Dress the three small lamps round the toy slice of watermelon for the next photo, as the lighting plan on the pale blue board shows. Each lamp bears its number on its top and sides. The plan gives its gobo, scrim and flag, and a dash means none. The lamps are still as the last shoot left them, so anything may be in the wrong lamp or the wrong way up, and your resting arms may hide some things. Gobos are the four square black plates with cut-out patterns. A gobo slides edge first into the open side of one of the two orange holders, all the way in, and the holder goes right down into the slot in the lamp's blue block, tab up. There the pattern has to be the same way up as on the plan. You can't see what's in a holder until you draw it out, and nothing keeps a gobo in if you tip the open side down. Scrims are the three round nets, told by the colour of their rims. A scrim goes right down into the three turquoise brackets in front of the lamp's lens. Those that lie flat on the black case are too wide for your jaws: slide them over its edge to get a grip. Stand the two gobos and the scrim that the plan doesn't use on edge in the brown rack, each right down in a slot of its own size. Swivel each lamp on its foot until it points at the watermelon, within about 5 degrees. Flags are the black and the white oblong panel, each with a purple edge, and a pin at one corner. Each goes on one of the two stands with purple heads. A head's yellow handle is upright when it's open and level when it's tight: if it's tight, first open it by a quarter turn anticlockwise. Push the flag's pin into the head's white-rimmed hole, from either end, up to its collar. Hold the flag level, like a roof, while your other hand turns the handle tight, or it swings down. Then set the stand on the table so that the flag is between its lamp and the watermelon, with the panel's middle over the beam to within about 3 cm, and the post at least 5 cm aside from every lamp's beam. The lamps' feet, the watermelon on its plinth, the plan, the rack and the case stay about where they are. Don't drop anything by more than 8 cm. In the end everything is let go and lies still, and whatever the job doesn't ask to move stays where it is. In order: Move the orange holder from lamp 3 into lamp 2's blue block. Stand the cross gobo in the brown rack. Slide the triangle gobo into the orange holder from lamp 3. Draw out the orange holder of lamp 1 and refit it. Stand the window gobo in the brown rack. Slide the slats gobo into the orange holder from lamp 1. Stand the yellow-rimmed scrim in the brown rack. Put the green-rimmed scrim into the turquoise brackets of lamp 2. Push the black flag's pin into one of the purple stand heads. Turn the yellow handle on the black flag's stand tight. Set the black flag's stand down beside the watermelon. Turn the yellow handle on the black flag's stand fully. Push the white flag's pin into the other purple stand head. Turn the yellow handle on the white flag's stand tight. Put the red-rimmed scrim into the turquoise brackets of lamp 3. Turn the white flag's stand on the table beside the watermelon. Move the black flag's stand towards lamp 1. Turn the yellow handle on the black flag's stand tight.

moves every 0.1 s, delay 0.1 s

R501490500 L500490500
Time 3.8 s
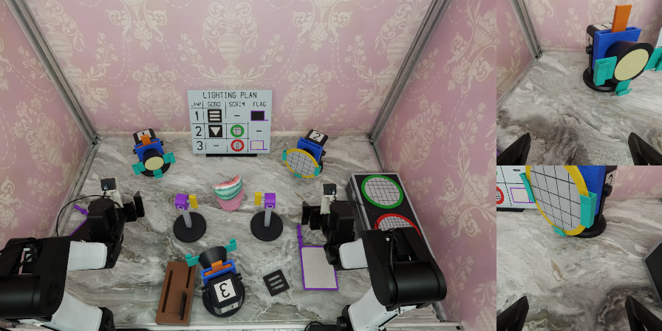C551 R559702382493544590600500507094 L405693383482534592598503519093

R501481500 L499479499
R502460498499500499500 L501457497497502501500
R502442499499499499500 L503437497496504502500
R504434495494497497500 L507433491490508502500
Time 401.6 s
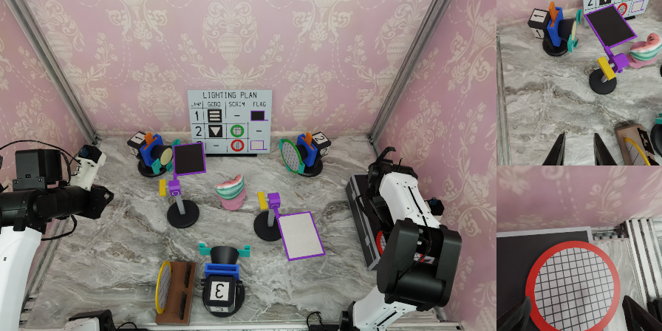C551 R608683342555581480489483402089 L418649353515577563597500477026

R483489486504487514495
R482493487505486516495
R481493483509485518490
R479492484512484519492
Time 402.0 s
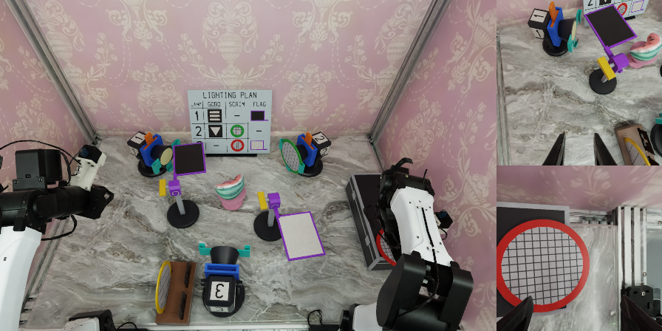C551 R603681331541590483502481402083 L418649353515577563597500477026

R478496489515484519489
R478499493516483519493
R480502500519484518490
R481501505522484517493
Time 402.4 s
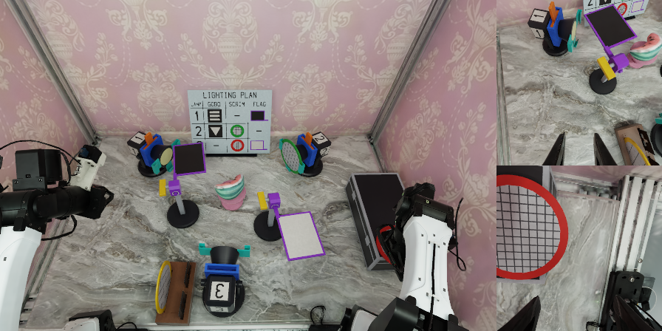C551 R596682321521598494514491401069 L418649353515577563597500477026

R484501512525485515490
R487500516528487512493
R492500521530489509490
R497498525532490506493
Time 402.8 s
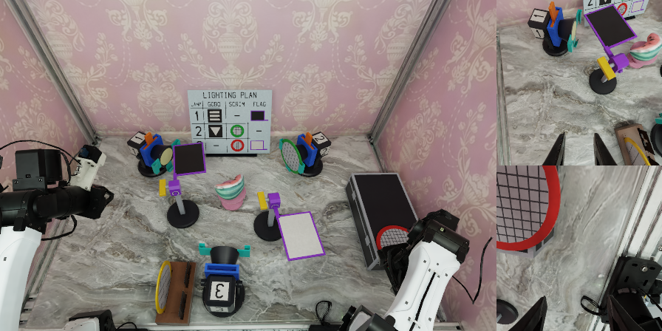C551 R590686316499599511518511402057 L418649353515577563597500477026

R505496529534492502490
R510495531535494500493
R516494530536497496491
R520492530535499494494
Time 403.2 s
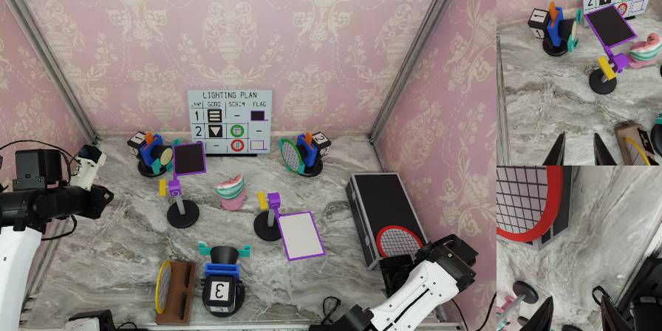C551 R587690317488593534512536407044 L418649353515577563597500477026

R525490527534501491491
R528488525534503489493
R531488521532505488490
R532487518531506487494
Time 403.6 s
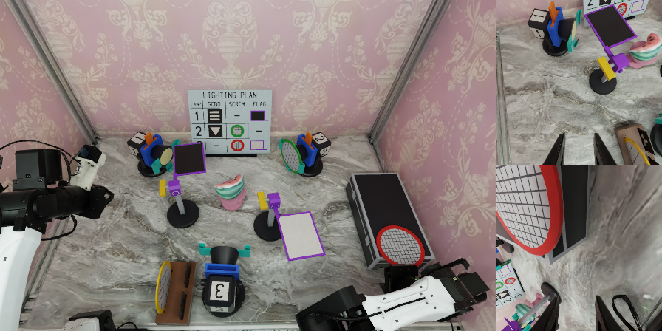C551 R590693320489580559500559419033 L418649353515577563597500477026

R533486515529508485495
R532486511527508485500
R528485510521505485500
R526484508518504485500
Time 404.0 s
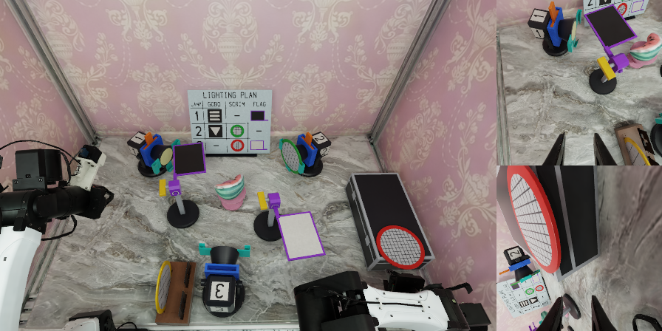C551 R595694321501565576488575435027 L418649353515577563597500477026

R524484507516503485500
R524486504515504487500
R523486504513504487500
R522488503513504487500
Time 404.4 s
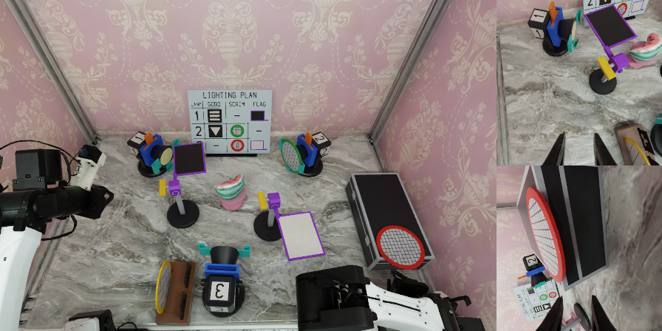C551 R599695321509555583484583446027 L418649353515577563597500477026

R520489503514505487500
R519488503511504488500
R517485504508501488500
R516483504505499488500
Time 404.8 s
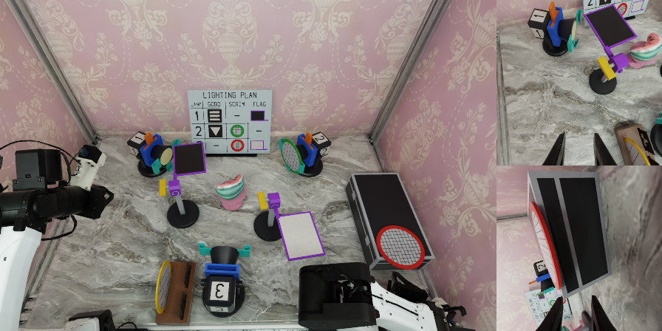C551 R600696321515548586481587455027 L418649353515577563597500477026

R515483504504498488500
R514484503504498489500
R513485503504498489500
R512487502503498490500
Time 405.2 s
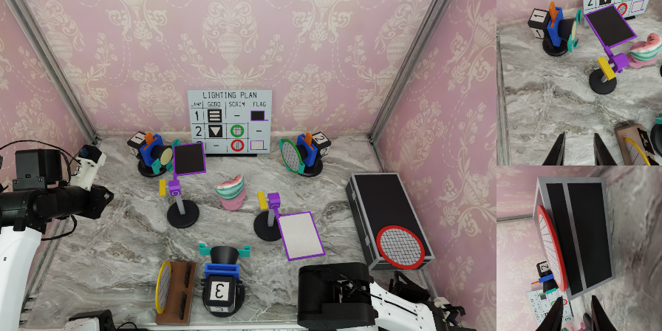C551 R601695321517545587483589457027 L418649353515577563597500477026

R510489502501498492500
R508492501500499494500
R506494500500500496500
R502497500
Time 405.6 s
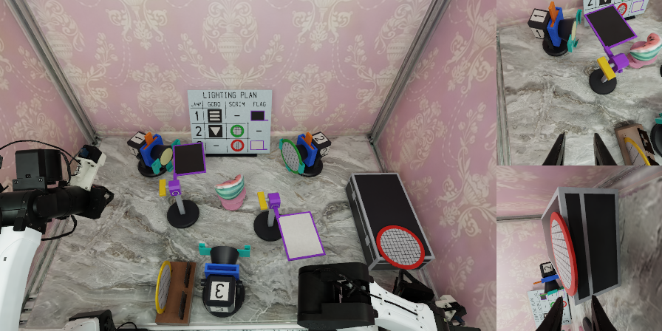C551 R604693322520542588489591459027 L418649353515577563597500477026

hold
hold
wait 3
R499504508499499501500
R499507515499498501500
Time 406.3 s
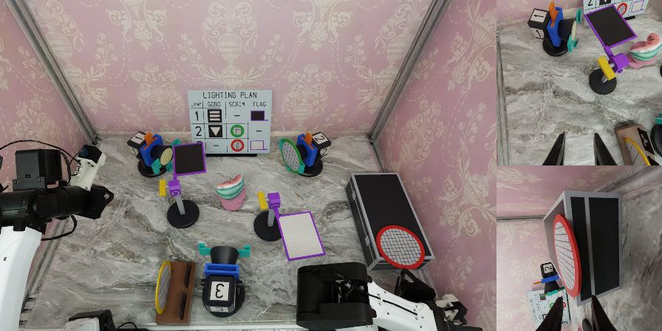C551 R604692322520542589491591459027 L418649353515577563597500477026

R501511519
R505517517498503503500
R510517512498505503500
R513514509498507501500
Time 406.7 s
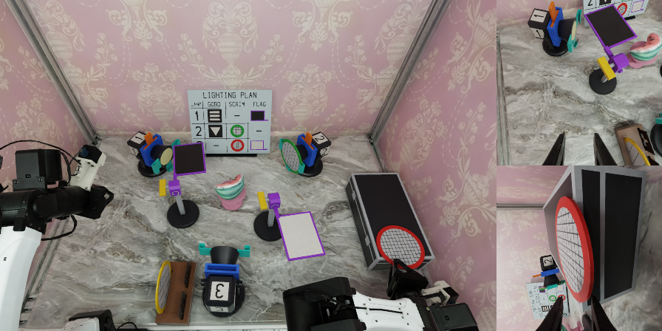C551 R602693329513541590494591460027 L418649353515577563597500477026

R514511503498507499500
R511509500497506499500
R510508497497506499474
R507508497497505499474
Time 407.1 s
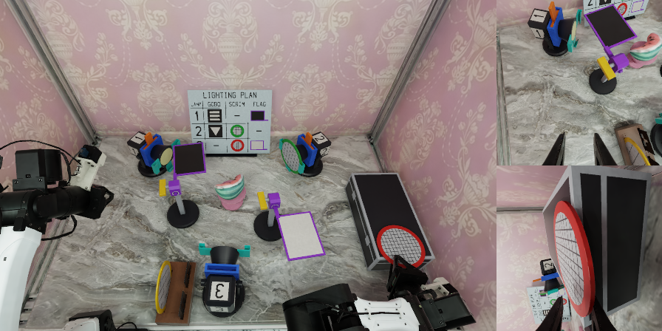C551 R604694331515540590492591460018 L418649353515577563597500477026

R505508497498504499491
R504512496496504501494
R503514496495504501494
R502513496495504502494
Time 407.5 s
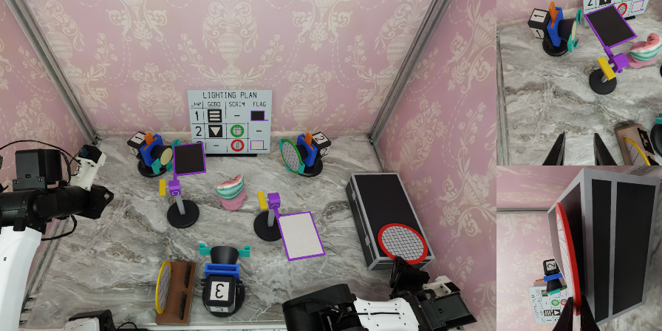C551 R604692332515538591495593463007 L418649353515577563597500477026

R502505495495504502494
R501497495495504503494
R501486495495504503494
R501477496496503503494
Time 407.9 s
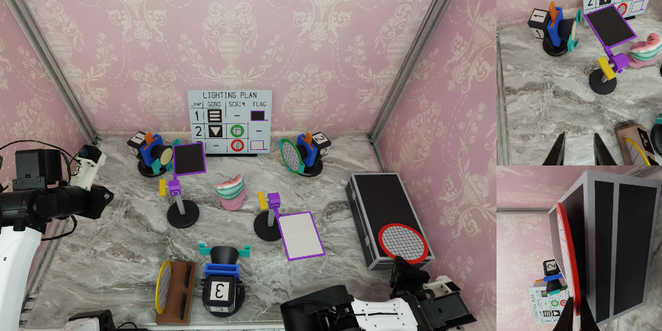C551 R604691332516538591495592462007 L418649353515577563597500477026

R501469497497502502494
R500464499
R499464500
R497465501
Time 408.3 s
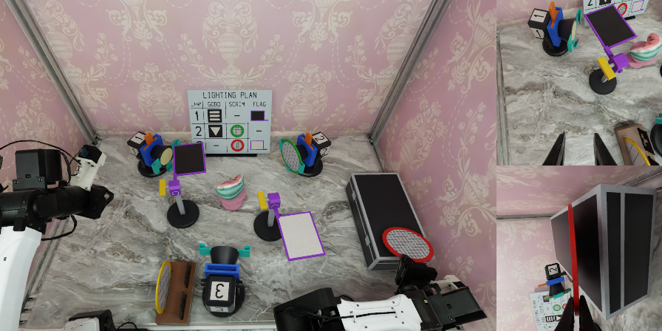C551 R606685330520543588491590458005 L418649353515577563597500477026

R496474501
R496479502503497499500
R496481503504496497500
R497481504504496496497
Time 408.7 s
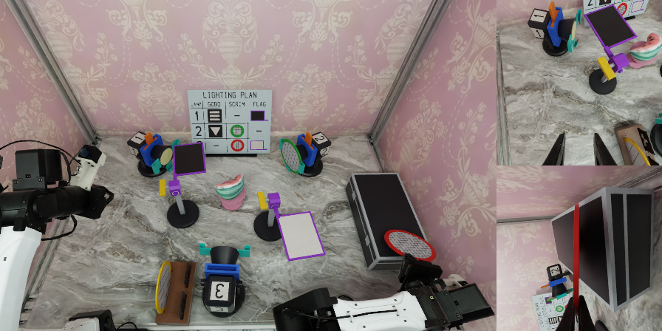C551 R606682330520546586487589455004 L418649353515577563597500477026

R497481504505496496497
R497481504505496496497
R498482504505496496498
R499484505505496496497
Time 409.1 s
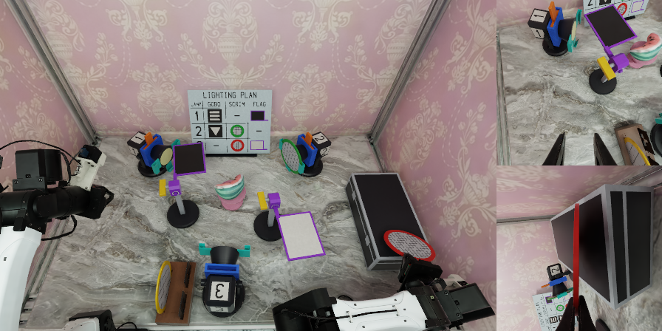C551 R605681330519547586487588455004 L418649353515577563597500477026

R499487504504496496497
R499492503503497497497
R500495502502498498497
R500497501
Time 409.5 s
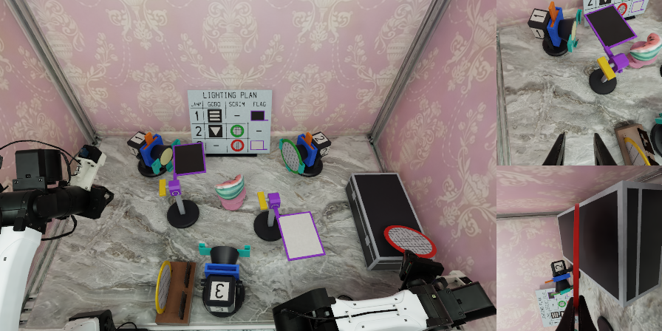C551 R605678331517544588490590458004 L418649353515577563597500477026

R501498501
R502499500
hold
hold
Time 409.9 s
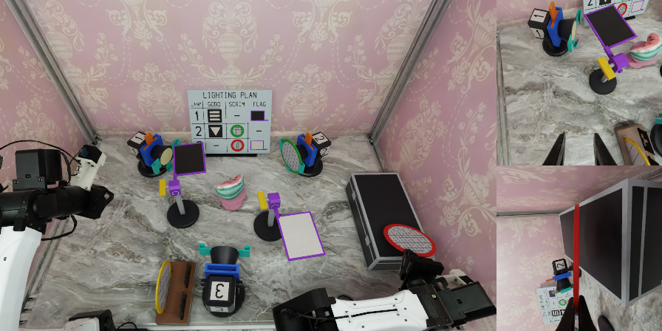C551 R605678331517543589491590458004 L418649353515577563597500477026

hold
hold
hold
R499491498499499498497
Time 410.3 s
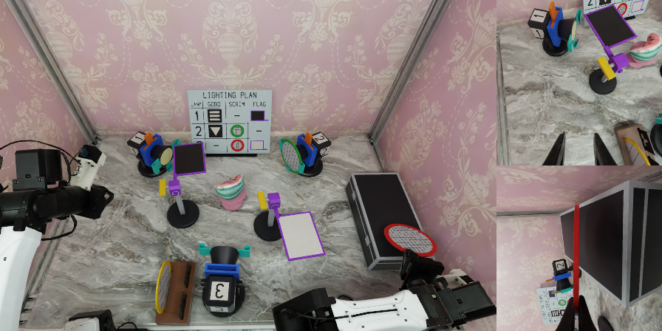C551 R605677331517542589492591458004 L418649353515577563597500477026

R497482496498497496497
R490470499497491492497
R482466503496486491497
R473469508495481492497
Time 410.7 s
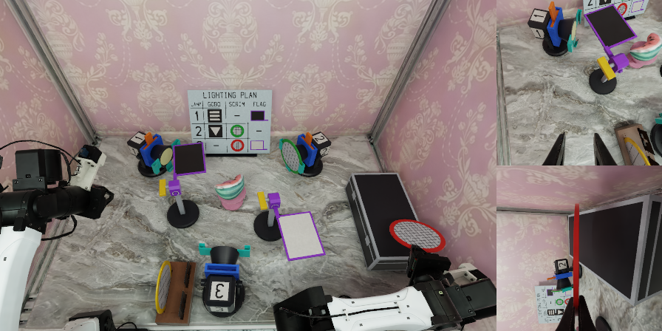C551 R605668331518542589503590457004 L418649353515577563597500477026

R468472510494479493497
R465476510493478493497
R465478509493479493497
R466482507493480493497
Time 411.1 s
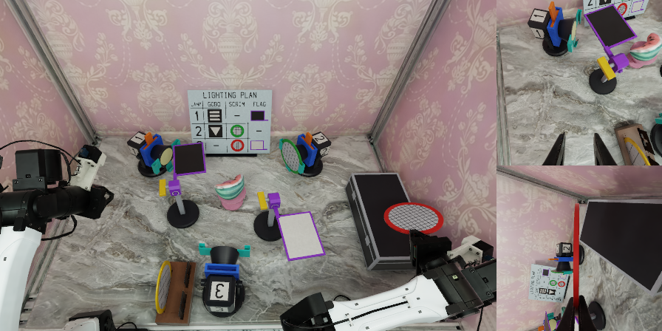C551 R598655334505543590526587457004 L418649353515577563597500477026

R467485505492480492497
R468488504492481492497
R469489503492481492497
R469491502492481492497
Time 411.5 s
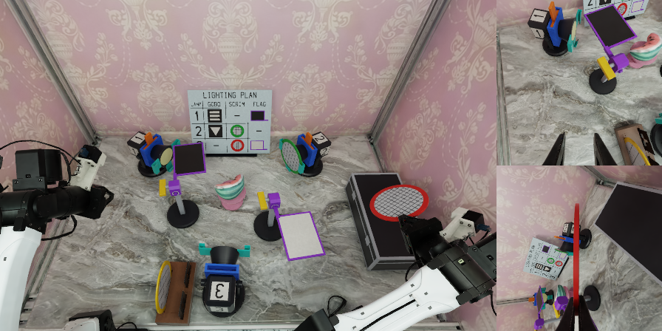C551 R589645338491546588547580464004 L418649353515577563597500477026

R471492501492481492497
R471494501492480492497
R472495500492480492497
R472497499492480491497
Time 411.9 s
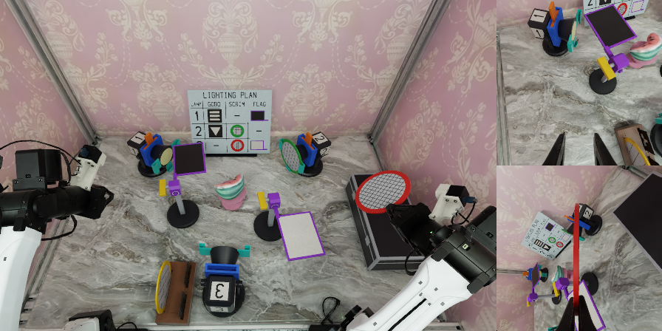C551 R579638340477550584564572475004 L418649353515577563597500477026

R473498498492481491497
R474500498493481491497
R476500498493481491497
R477502498493481490497
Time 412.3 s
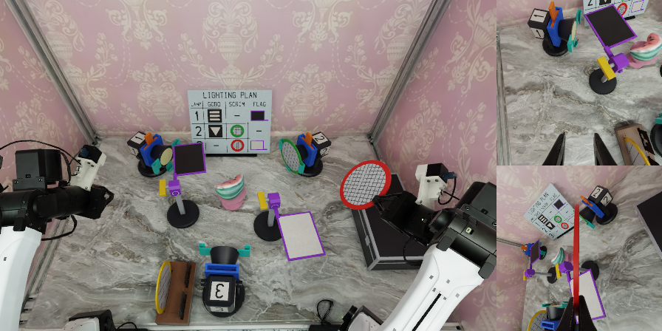C551 R570634342464554576576564491004 L418649353515577563597500477026

R477502498494480490497
R477505498494480490497
R477506497494480490497
R477506497495480489497
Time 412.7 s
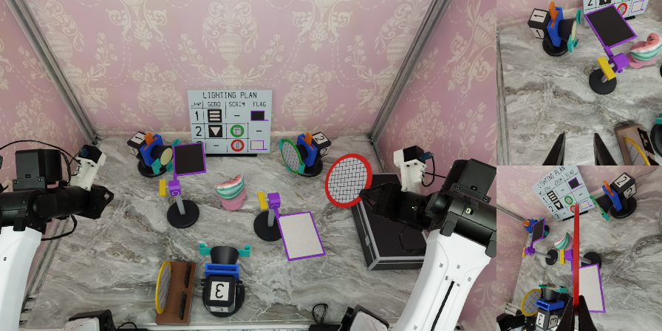C551 R562631344453559565583555510004 L418649353515577563597500477026

R478507498495480489497
R479509499495481489497
R479511500495481489497
R479512500495481488497
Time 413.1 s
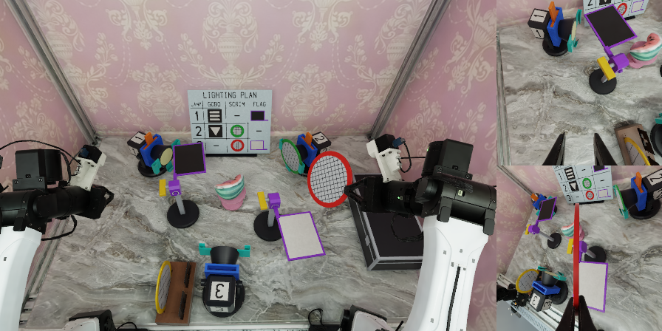C551 R554630345445564554583545532004 L418649353515577563597500477026

R479513501496480488497
R478514501497480487497
R478516501497481487497
R476517500497481487497
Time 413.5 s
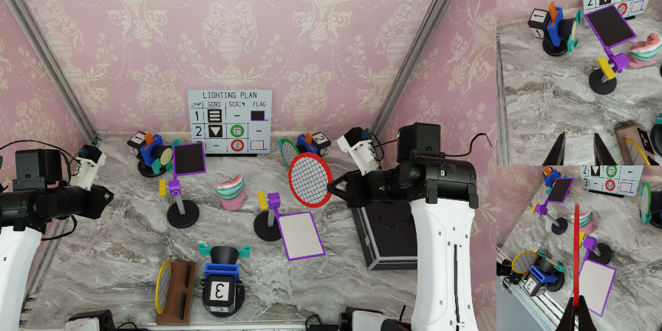C551 R544631346440569541577536552004 L418649353515577563597500477026

R477518501498481487497
R476519502498481487497
R475521502499481487497
R473522502500480486497
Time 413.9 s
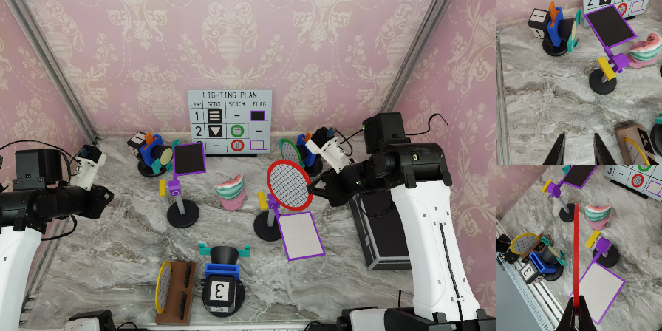C551 R534634347439575527566528570004 L418649353515577563597500477026

R472523502501480486497
R470524502503480486497
R470526502503481486497
R469528500504481487497
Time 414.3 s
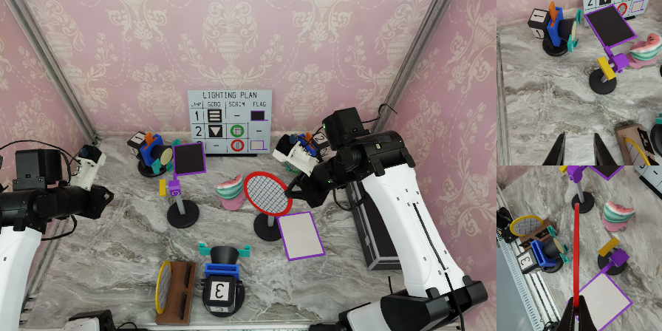C551 R522639347442580514548519585004 L418649353515577563597500477026

R469530500504482487497
R480524501503488489497
R481527499503489489497
R480530497503488488497
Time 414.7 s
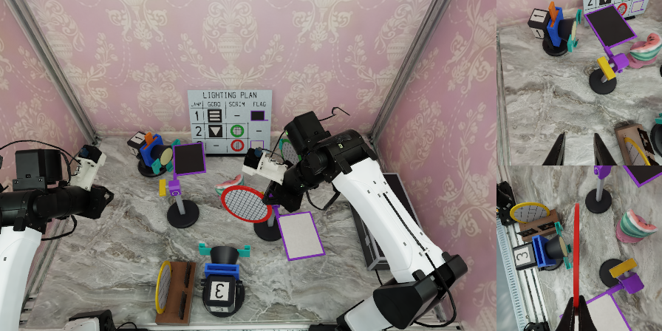C551 R511645346447584507531511595004 L418649353515577563597500477026

R480530495502489489497
R481536493501489488497
R485538493501491488497
R486536492501492489497
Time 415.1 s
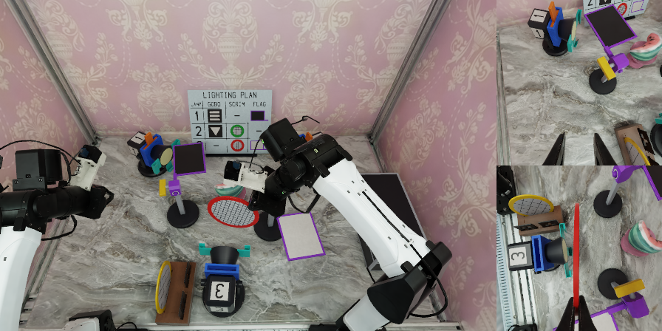C551 R503650344451587504517505598004 L418649353515577562597500477026

R488533493501493490497
R495526497500496491497
R499525497500498492497
R501525495499499492497
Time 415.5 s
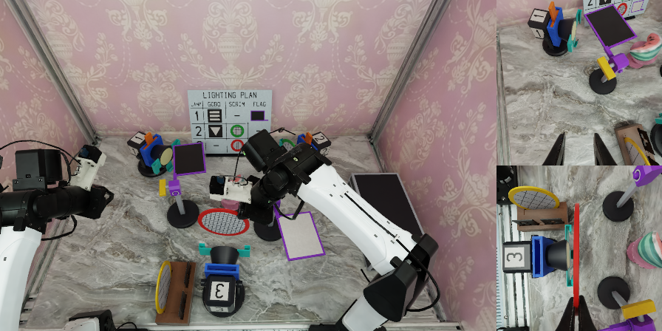C551 R497656342454589502508501600004 L418649353515577562597500477026

R502525493499499492497
R502523493499499492497
R503522494499500493497
R503521494499500493497
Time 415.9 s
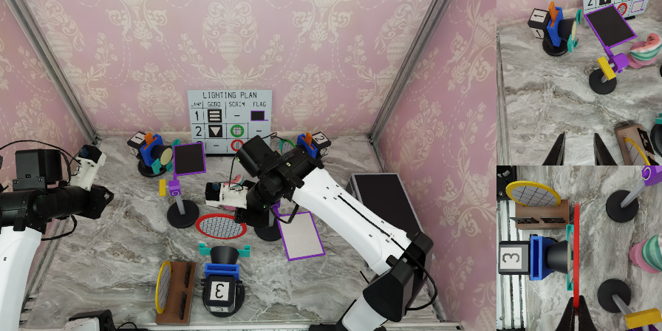C551 R495659341455589502505500600004 L418649353515577562597500477026

R504522493499500493497
R504519493499500493497
R506517494499501493497
R507514496499502494497
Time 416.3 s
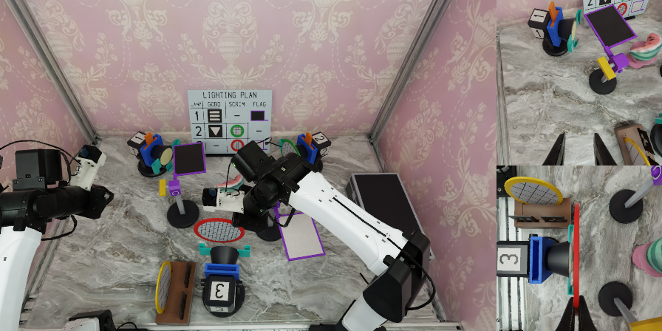C551 R494662340456590501503500600004 L418649353515577562597500477026

R508513496498502494497
R509513496498502494497
R509513496498502494497
R509513496498502494497
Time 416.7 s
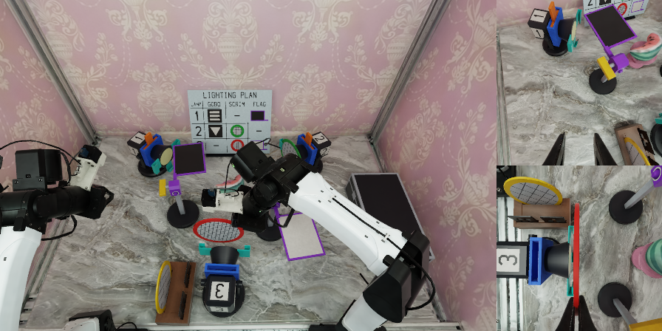C551 R494662340457590502503499600004 L418649353515577562597500477026

R508510496498502495497
R506506497499502496497
R504503497499501497497
R503502497
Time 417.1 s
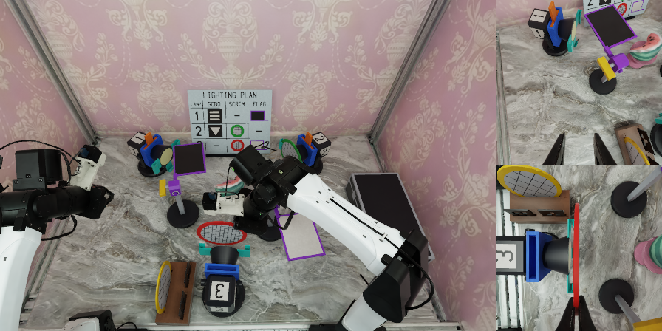C551 R495665339460592502503499600004 L418649353515577562597500477026

R502501497
R501500498
hold
hold
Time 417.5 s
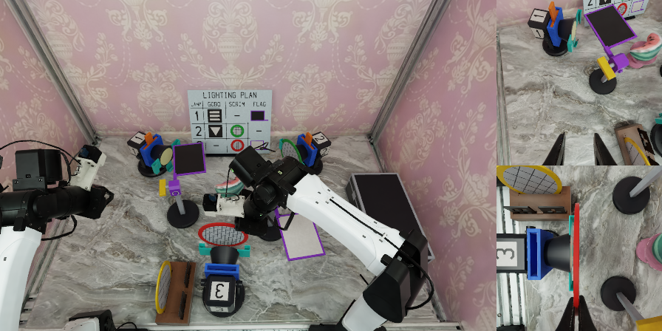C551 R496665339462592501504500600004 L418649353515577562597500477026

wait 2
R500501498
R500503496
R500505495
R500503495502500502497
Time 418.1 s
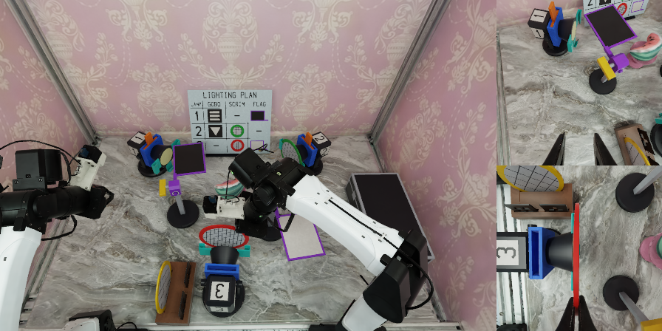C551 R496667337463593500504502600004 L418649353515577562597500477026

R499498499503500503497
R498496500503500503497
R497495501502500503497
R497497501502500503497
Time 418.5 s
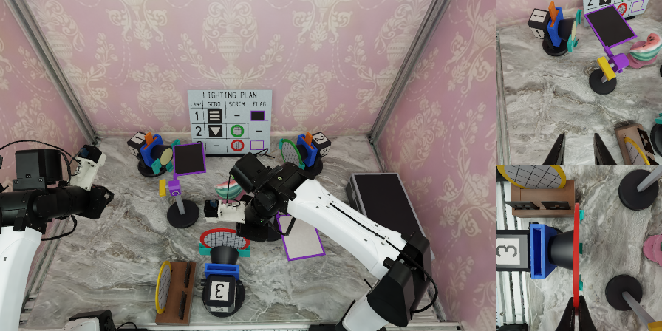C551 R497668336463593500504501600004 L418649353515577562597500477026

R498497501
R498496501
R498496502
R498497501
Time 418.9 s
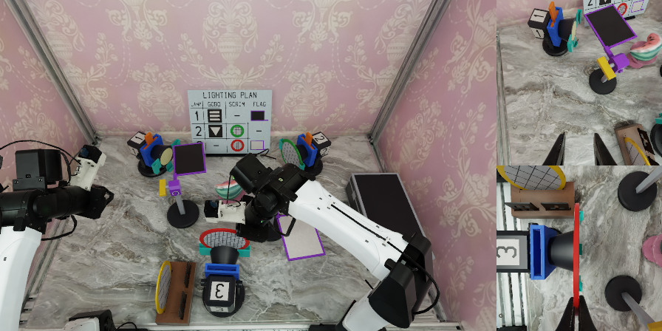C551 R497668336462592501504500600004 L418649353515577562597500477026

R498499501
hold
hold
hold
